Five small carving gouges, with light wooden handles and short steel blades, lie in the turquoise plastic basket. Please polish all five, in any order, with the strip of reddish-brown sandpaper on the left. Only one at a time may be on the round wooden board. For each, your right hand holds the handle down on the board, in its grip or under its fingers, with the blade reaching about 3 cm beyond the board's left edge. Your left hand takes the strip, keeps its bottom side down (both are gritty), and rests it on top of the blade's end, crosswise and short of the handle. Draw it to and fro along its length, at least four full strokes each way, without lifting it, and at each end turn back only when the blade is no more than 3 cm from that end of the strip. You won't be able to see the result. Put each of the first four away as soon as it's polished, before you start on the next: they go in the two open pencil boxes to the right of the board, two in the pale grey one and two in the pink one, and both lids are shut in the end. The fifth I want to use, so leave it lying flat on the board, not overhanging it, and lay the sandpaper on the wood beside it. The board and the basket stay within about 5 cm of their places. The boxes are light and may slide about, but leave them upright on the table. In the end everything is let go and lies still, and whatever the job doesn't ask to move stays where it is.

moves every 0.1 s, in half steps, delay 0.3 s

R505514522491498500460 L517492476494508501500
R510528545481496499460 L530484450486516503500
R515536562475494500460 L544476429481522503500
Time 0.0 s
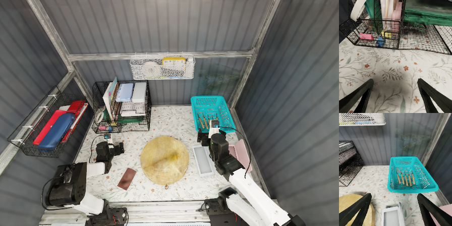C549 R548664363500530596600502500090 L402713369489554584599498515090

R505522549481492499474 L538482444484520504500
R501518545482488500484 L547498435477524503500
R503510548484486499500 L550512422471526504500
R509518565479488499500 L556502409470530502500
R504516547484488499500 L545502431477524503500
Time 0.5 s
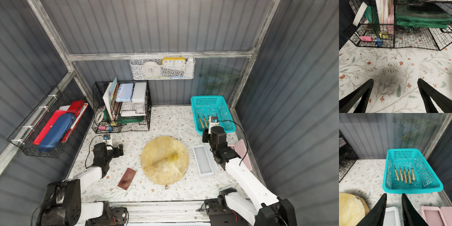C549 R551673371500543590600501499027 L406706362493556582600500508090

R501522545481488499500 L547514426472524503500
R504520550479488499500 L550522419468526503500
R510528567474488498500 L556512409471530504500
R508522545479490499500 L542504433479522502500
R507526539478490498500 L541512431477522503500
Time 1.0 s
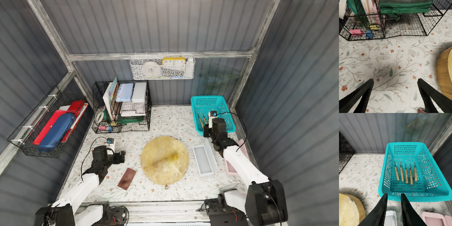C549 R554678381496554584600501504026 L413705350502566575600502495090

R506530542477488499500 L542520426475524504500
R513536559472488499500 L550514415475528504500
R511532542477490499500 L537508433481520503500
R507540530476490497500 L535514430478520505500
R503546528474490498500 L537520424475520504500
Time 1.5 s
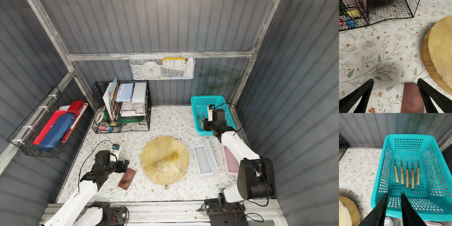C549 R556684393493566575600502508026 L422706337511576564598502480090

R507554539470490498500 L543516414475524504500
R508546528475492500500 L529510435481516503500
R508556519472490499500 L512508458486506503500
R504562516470490498500 L499506480490498503500
R503568523470490498500 L497500490
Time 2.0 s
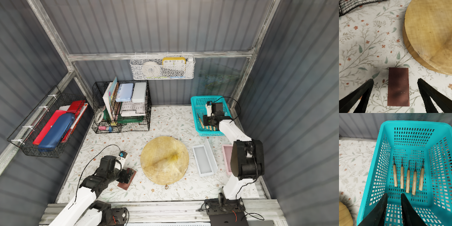C549 R557692402491576564599502512026 L432708324520583553593501463090

R503556510475492500500 L500496496
R504550498478492500500 L501494497
R504540498479494499500 L501492497
R503538505482494500500 L500492500
R502538504482494500500 L501492502
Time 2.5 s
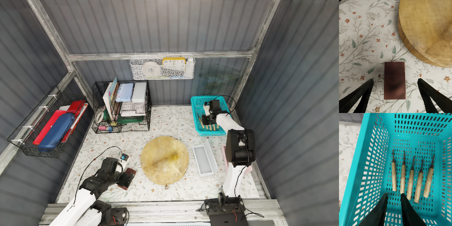C549 R558703407489585551599503516026 L432709321520585548592500462090

R501538497482494500500 L502492504
R503532496485496501500 L502494504
R504528498487496500500
R504526498487496500500
R504526498487496500500
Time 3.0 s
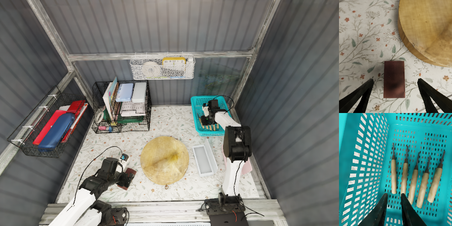C549 R558709408489589544598504518026 L432708320520586548593500462090

R504524498489496501500
R503520494489498501500
R503516494492498502500
R503512496494498501500
R503510496494498501500
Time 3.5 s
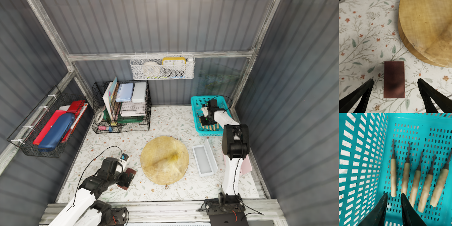C549 R558712409488591540598504519026 L432708320520586548593500462090

R503510496494498501500
R503510496494498501500
R503510496
R503508496
R501504497
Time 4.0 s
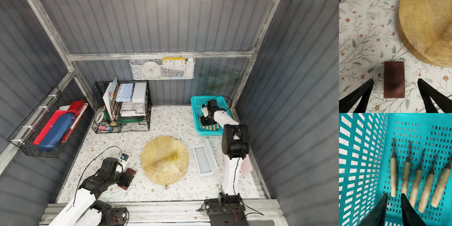C549 R558713409488591539598505519026 L432708320520585548593500462090

hold
hold
hold
hold
R494508505 L496518500
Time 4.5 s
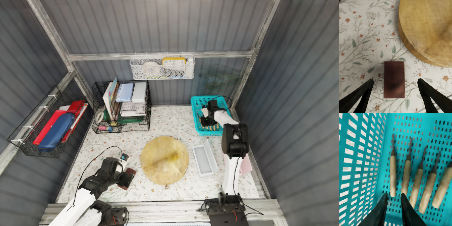C549 R558714408488592537598505520026 L432708320520585548593500462090

R487516509 L491538500
R486526507 L491558500
R488528506 L491568496
R492522506 L498556496
R493526504 L500544500
R492532497 L500536500
R492538493 L498536496499500498500
R492532493 L497530495
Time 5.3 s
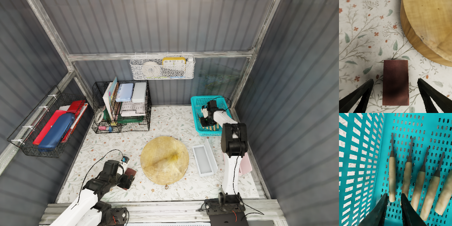C549 R558716410488592537598505520026 L431716320518586548593501463090

R493522495 L499530494
R493516495 L497530490
R493514495 L495536487
R492516493 L495534487496500500500
R492516493 L496530488
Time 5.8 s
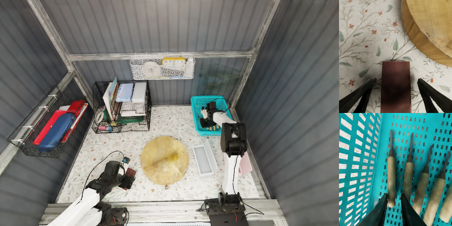C549 R558719410488592537598505520025 L431720321518586548593501463090

R492514493 L497524490
R494508497 L497520490
R497504499 L496520488
L496518488
L496518488
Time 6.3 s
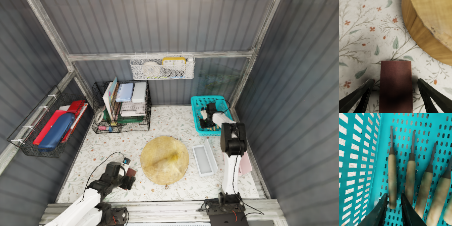C549 R557721409487592537598506520025 L431722321518586548593501463090

L495518487
L494518485494500501500
L493518483492500502500
L494518480492500502500
L494518480492500502500
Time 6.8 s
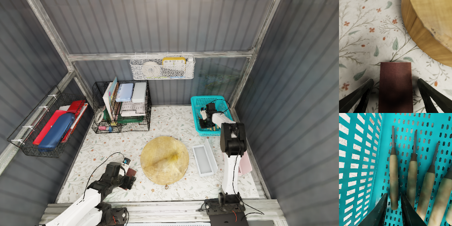C549 R557721409487592537598506519025 L432723321520585549593500463090

L494516480490500503500
L494518480490500503500
L494514480490500503500
L495514482493500504500
R500500500500498500475 L495514482493500504465
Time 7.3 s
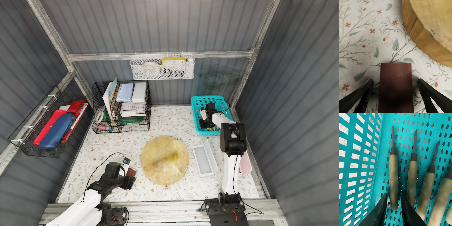C549 R557721409487592537598506519025 L432723322520584550593500463090

R500500500500498500475 L495514482490500503465
R500500500500498500487 L494514485490500503482
R502500499500498500487 L497512486492500502490
R502500499500498500487 L495512487493500504490
L495512487493500504490
R503470496 L495512487493500504490
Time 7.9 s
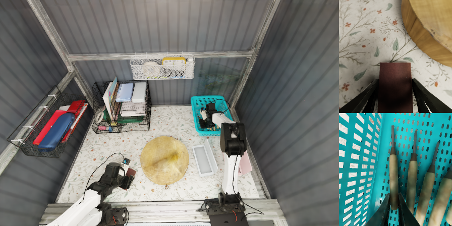C549 R557721409487592537598506519014 L432723321520584551593500463065

R505440493 L495512487492500502490
R509412491 L495512487492500502490
R506410495 L495512487493500504490
R507386496507500501490 L495512487493500504490
R509368500510500502490 L495512487493500504490
R511354499510500502490 L497512486492500502490
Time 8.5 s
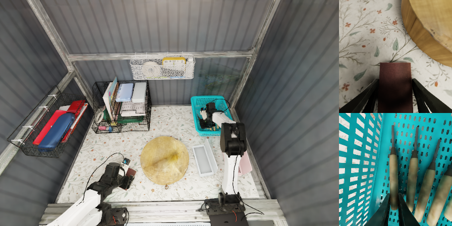C549 R557720407487593533598506520014 L432723321520584551593500463065

R512374501512502501490 L498510488492500502490
R515380485510494502490 L496500502492496502490
R518384470505488502490 L497488515495492503490
R521374467505482502490 L497478529495488503490
R515384476508486503490 L499478528498490501490
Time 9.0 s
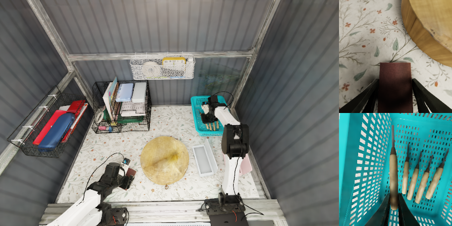C549 R557705408488593534598505521014 L432723321520584551593500463065

R489392463509476504490 L493476551502484499490
R466404443507464505490 L492472574506478499490
R463418447507466505490 L492472579508478498490
R447432446507466505490 L490470589515478499490
R428452445507464505490 L489474591517478498490
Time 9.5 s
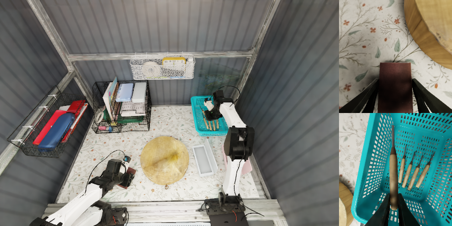C549 R560693403485594532595505530014 L431722323517588544594499465066

R410468441505460504490 L492472597519478497490
R403470445505460506490 L493474603518478495490
R408466449508462507490 L494476600518478495490
R411462452508464507490 L492478601519478497490
R500500500500500500490 L500500500500500500490
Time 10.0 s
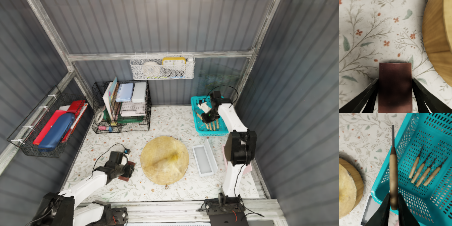C549 R550689394478594527587506549014 L429723334511589544597500476066

R500500500500500500490 L500500500500500500490
R511500503 L500500482
R501492502 L501500493
R498490501
R498490501
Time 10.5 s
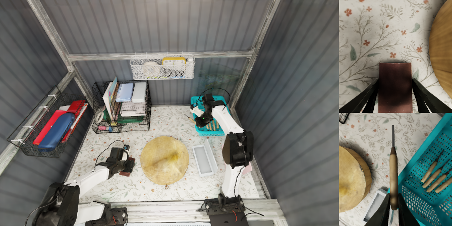C549 R541690389475594522580507560014 L428723339509588546598500480066

R472486485504490503490 L500484500500500500490
R447480471504480503490 L500468504503498501490
R427476459505472504490 L500454509504496500490
R415466454505466506490 L502450530509496500490
R415460450506466508490 L503448553516494496490
R419456450508466507490 L504444572522492495490
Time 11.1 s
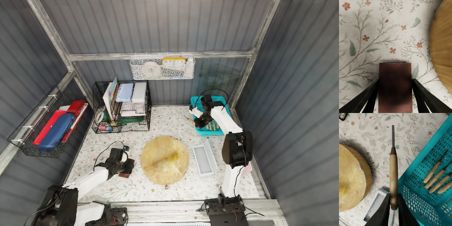C549 R538692387475595520577507563014 L427723337508590543598500480066

R419460445506466508490 L507448587527492495490
R418466443506466508490 L506454594527490495490
R421470444505466509490 L505458599529490496490
R419474445505466509490 L505462597531490495490
R418472448506466511490 L504468595533490494490
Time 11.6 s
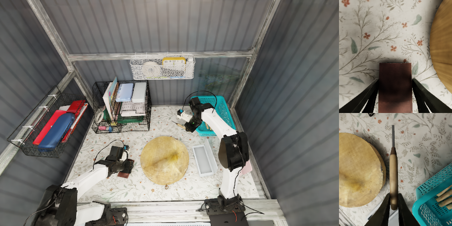C549 R522691380471594515562507578014 L427722337507592538598500481066

R420474447506466511490 L503474588533492494490
R418476448506464511490 L503482580531492495490
R417480449506464511490 L501492567527494495490
R422482455506466511490 L501498554521494498490
R500500500500500500490 L500500500500500500490
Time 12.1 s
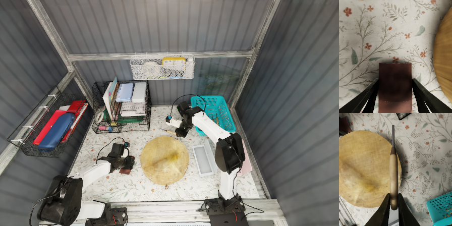C549 R506691370467594508543508590014 L427723343507591542599500483066

R500500500500500500490 L500500500
R507500505 L499500489
L500500496
R496500497
R496498497
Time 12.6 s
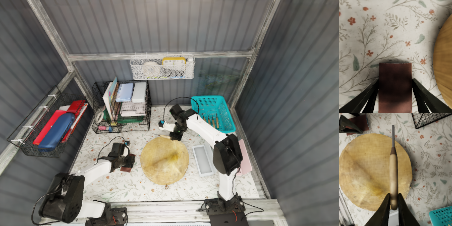C549 R499691365465594506532506594014 L428723346507589545599500483066

R470502482499490503490 L498498496498500501525
R445508468500478504490 L498496496498500501525
R436508464500474504490 L499496498500500500516
R429512460499468507490 L501488502
R427510464500466509490 L501480502
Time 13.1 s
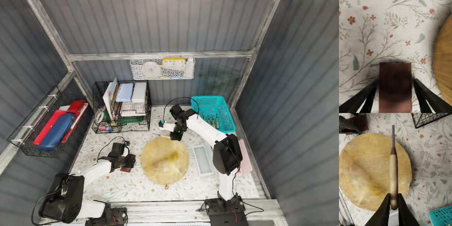C549 R498692364465594505531507595014 L427723345507589544599500483080

R443502478501472511490 L502480504
R438506476502472512490 L503466510
R435512475503472514490 L502452517506500499500
R433514476505472513490 L503444523508500498500
R440526475502474512490 L506440533527500495500
